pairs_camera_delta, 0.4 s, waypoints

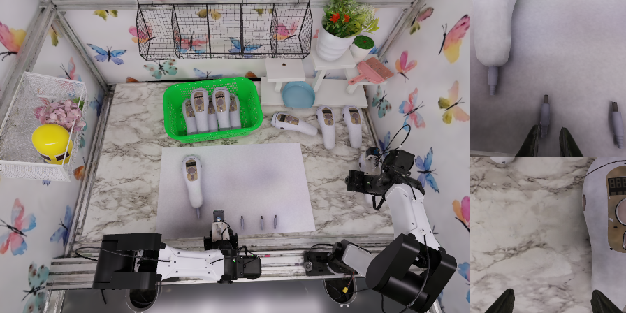R 425 89 866, 1 5 100, 99 16 -2, 68. L -46 238 828, -9 -34 94, 99 -8 7, 21. Camera 894, 2 -44 -90

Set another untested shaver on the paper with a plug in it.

R: position x=+78 y=-32 z=+3 rotation rx=-5.1 ry=+0.5 rz=-1.8 grip=+1 | L: position x=+0 y=+0 z=+0 rotation rx=-0.1 ry=+0.0 rz=+0.0 grip=-1
